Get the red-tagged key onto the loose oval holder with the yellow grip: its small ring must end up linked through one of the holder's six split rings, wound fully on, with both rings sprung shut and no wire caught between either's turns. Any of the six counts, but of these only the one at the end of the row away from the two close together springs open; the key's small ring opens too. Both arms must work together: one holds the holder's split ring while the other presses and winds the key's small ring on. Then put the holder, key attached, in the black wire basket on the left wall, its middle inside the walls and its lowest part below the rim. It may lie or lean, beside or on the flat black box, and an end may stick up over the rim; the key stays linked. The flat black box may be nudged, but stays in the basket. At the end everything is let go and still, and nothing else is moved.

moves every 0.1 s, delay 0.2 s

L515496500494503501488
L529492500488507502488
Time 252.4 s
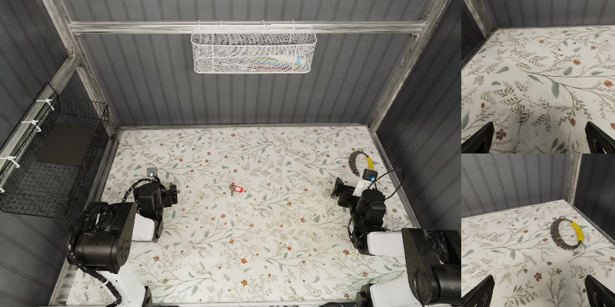C551 R602697377519528594597508478095 L432711384482543588598509515096

L532488502488507503494
L532482504487507504489
L531488500483506506489
L525495496482505507493
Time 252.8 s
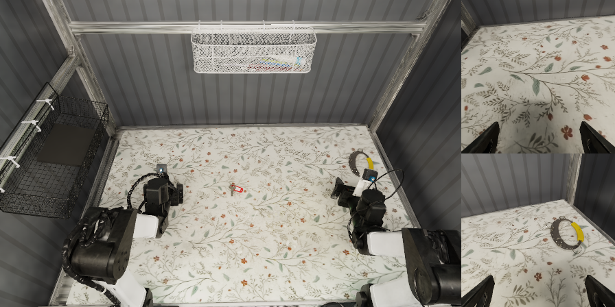C551 R602697377519528594597508478095 L442708384490550586599511506082

L528493495481505508488
L529493493480506509489
L524492494483505509494
L526492494483506510489
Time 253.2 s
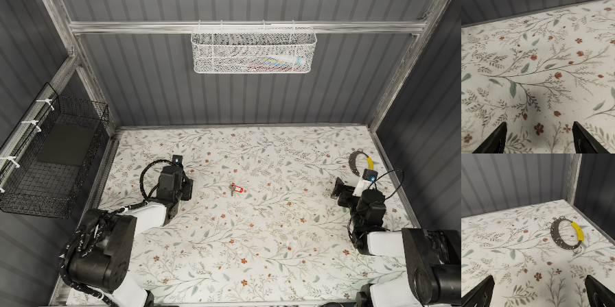C551 R602697377519528594597508478095 L452706385494560579599515496068

L527496492481507512489
L522499493482506512493
L525502493482507513491
L527505491481508515491
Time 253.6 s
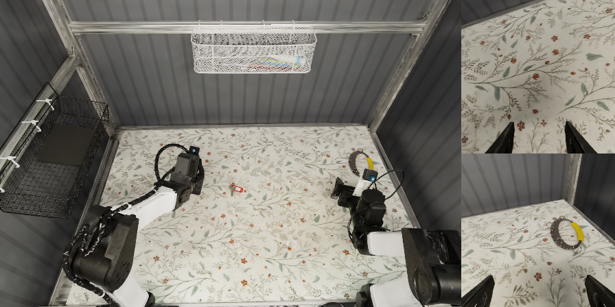C551 R602697377519528594597508478095 L465700386497571570596520483052

L520507491483506514495
L523507491483507515493
L524508490483508516494
L518507493485506514500
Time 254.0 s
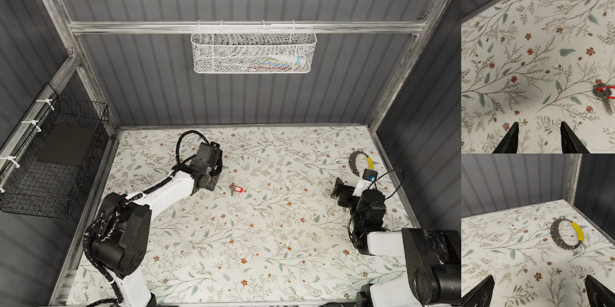C551 R602697377519528594597508478095 L477700386497580560592526470042

L520507493485508515493
L522507491483509517493
L517505493486508515500
L520506492486508517493
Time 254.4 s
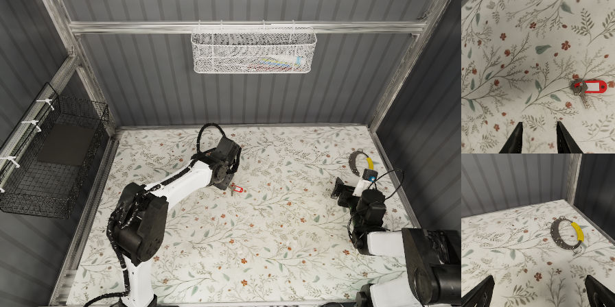C551 R602697377519528594597508478095 L488701386494587549586530458033

L519508487484509518493
L515506491486508517500
L512510489486508517493
L504511487486507518493
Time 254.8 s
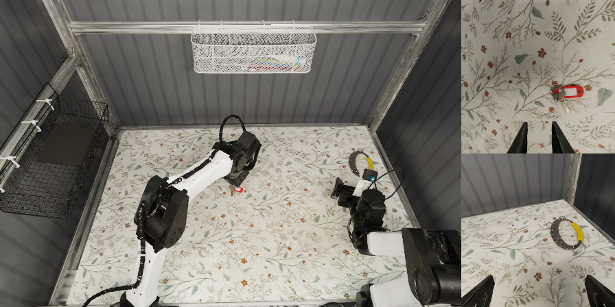C551 R602697377519528594597508478095 L499702388490591541578533446025

L504511490487507517500
L499511490488506516500
L491512489489504514496
L485511490491502512500
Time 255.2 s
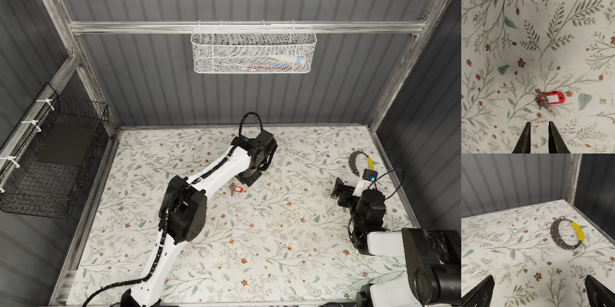C551 R602697377519528594597508478095 L508704388485593534570535437019

L483511490493501511500
L485511493494500509500
L487511496495500508500
L487512497495500508500
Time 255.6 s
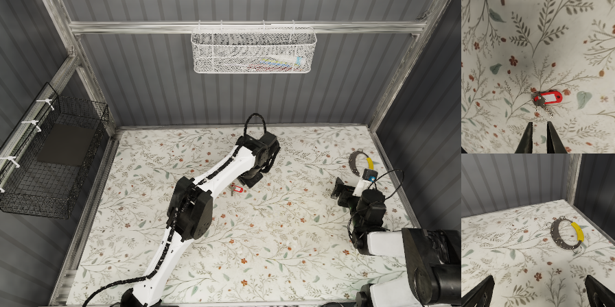C551 R602697377519528594597508478095 L507707387480594529566535433015

L488510496496501508500
L488506496496500507500
L488503496497500507500
L488503496497500507500
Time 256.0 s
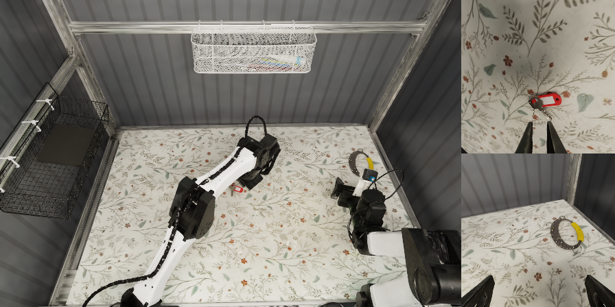C551 R602697377519528594597508478095 L507710387479594527565534432015

L488503496497500506500
L488503496497500506500
L490503497498500505500
L492502498498499504500
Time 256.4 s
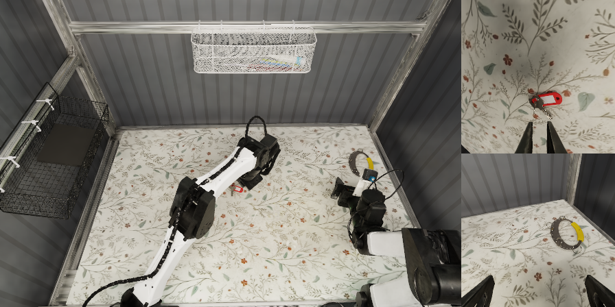C551 R602697377519528594597508478095 L507710386478594527564535431015

L495501500
L497500500
hold
hold
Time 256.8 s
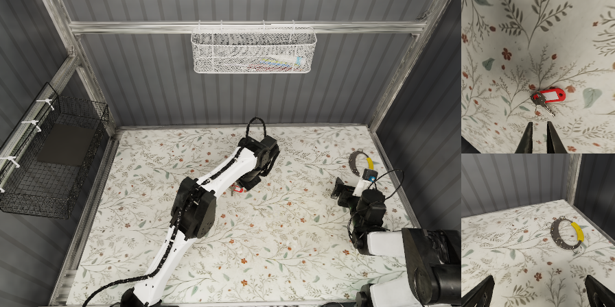C551 R602697377519528594597508478095 L505711386474593525562536431015

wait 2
L497504501498501501500
L494508502495501503500
L491512502493502504500
L491515502492502504500
L491514498492503505500
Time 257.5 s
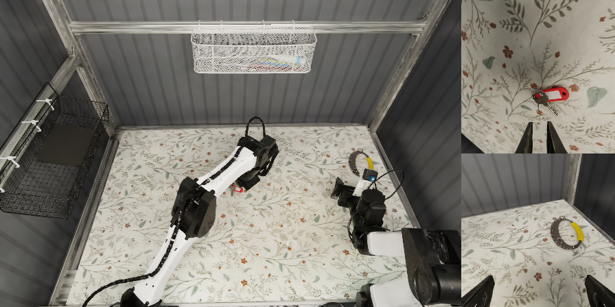C551 R602697377519528594597508478095 L504712387472593524562536430015

L494510497494503503500
L497509497496502501500
L498506497497502500500
L498507498
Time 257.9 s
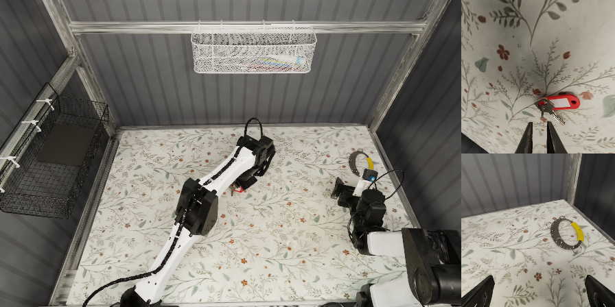C551 R602697377519528594597508478095 L501716388469593519560535428015

L499506500
L501505502
L502503502
L503499502
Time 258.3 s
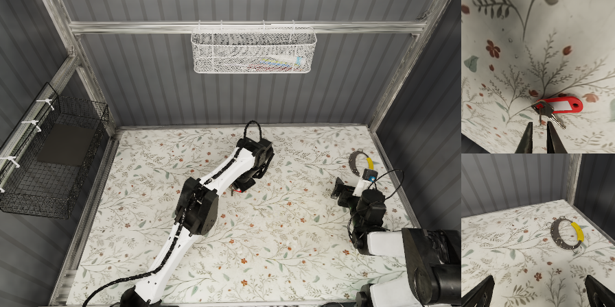C551 R602697377519528594597508478095 L499719387467593516559534427015

L503499501
L503497501
L503495501
L503495501
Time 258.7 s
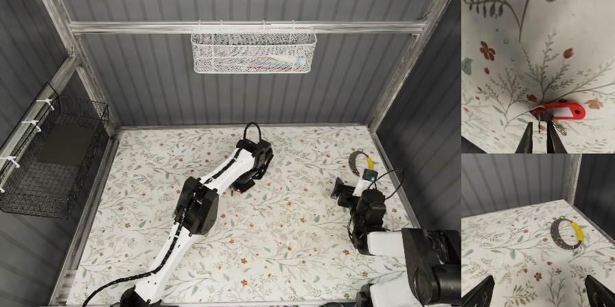C551 R602697377519528594597508478095 L499720387467593516559534427015

L503495501
L502495500
L502495500
L501494500
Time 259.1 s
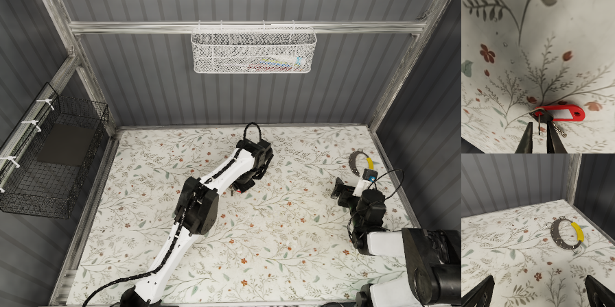C551 R602697377519528594597508478095 L500720387467593517558534426015

L502493501
L501494501
L501496501
hold
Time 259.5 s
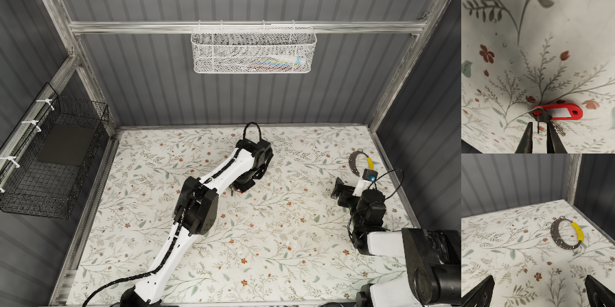C551 R602697377519528594597508478095 L500720387469593517559533426015

hold
hold
L500500500501500500485
L500500500501500500485
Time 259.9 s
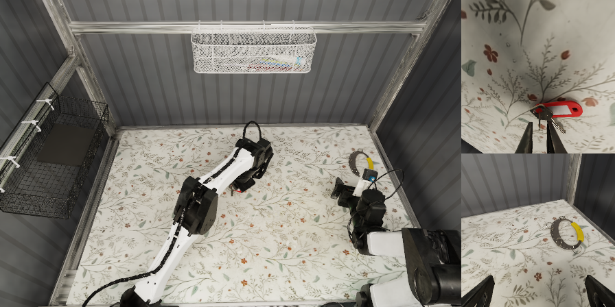C551 R602697377519528594597508478095 L500719387469594517559533426015

hold
hold
hold
hold
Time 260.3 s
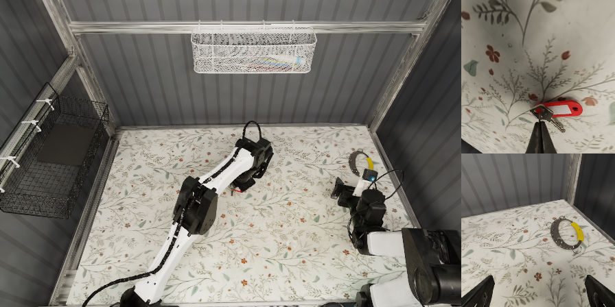C551 R602697377519528594597508478095 L500719388469594518559533426002

hold
hold
hold
hold
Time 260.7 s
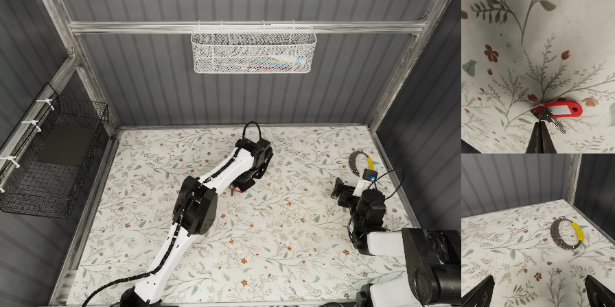C551 R602697377519528594597508478095 L500719387469594517559533426002

R503501502496499500500 L500496500
R506502503493498500500 L500492500
R509501505491498499491 L498477496
R507496508492497499491 L496464492502500499499
R503496507492496499495 L495459491503501499499
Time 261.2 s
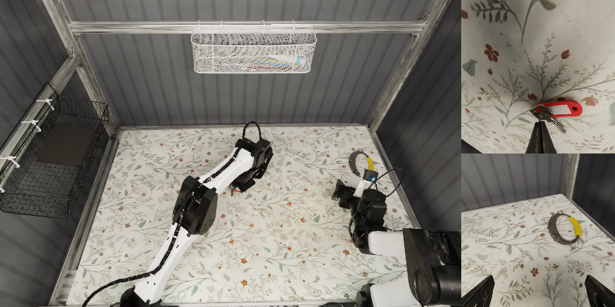C551 R603699377520533592597507477094 L500718387469594517559533426002

R503499506490495500495 L494457483502507499499
R505500506489495501495 L494461477499514500499
R507500507488495501492 L495476473495520503499
R506500506488495501495 L501485475494525503499
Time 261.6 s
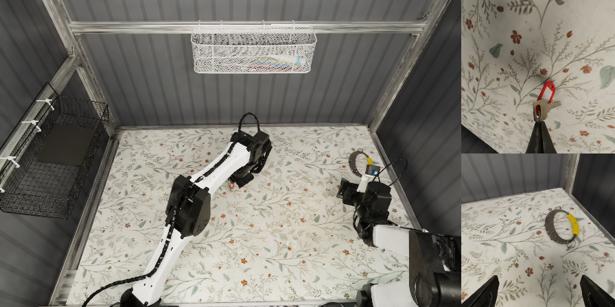C551 R606699379518542589597505478084 L498706384472594520558534426002

R505501505487494502492 L504492476493527503499
R505504504487494503494 L504495475492529503499
R505505504486494504492 L504493476492529502499
R504508504485494504495 L504491477493529501499
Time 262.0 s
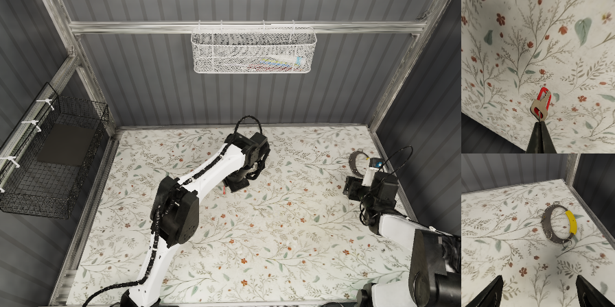C551 R609699381516551585598504480075 L495699375473594521540531414002

R504509504485494505492 L505491476493529500499
R504509503486494505495 L505492475492530501499
R505509503486494506492 L506493475492530501499
R504508502486494507494 L506493475492530502499
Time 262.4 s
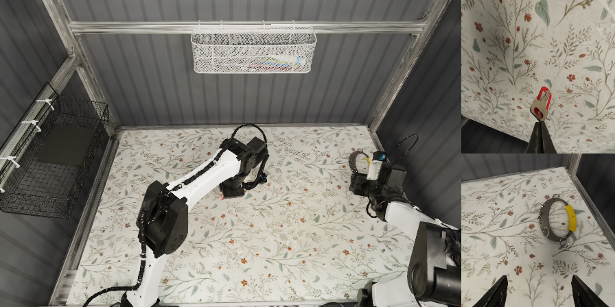C551 R612699383512560579598504482067 L494695368476594522518527405002

R504506503486494507492 L505494474492530502499
R504506502487494508495 L504494473492530502499
R503507501487494508492 L503494472492530502499
R503508500487494509494 L503493473492530502499
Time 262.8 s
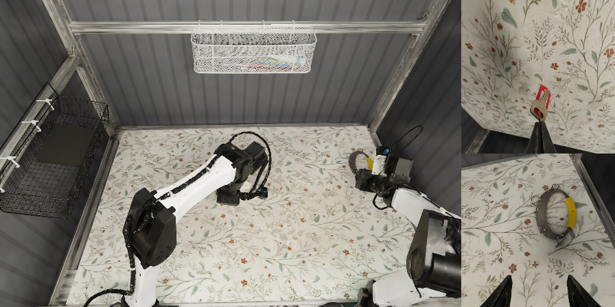C551 R616701385506570571598507484057 L494691359480595523488521403002

R502507500487494510492 L504493473492530502499
R503506501487494511495 L504494472492530503499
R502506500487495511492 L502495470491530504499
R502506499488495512494 L501496469491530504499
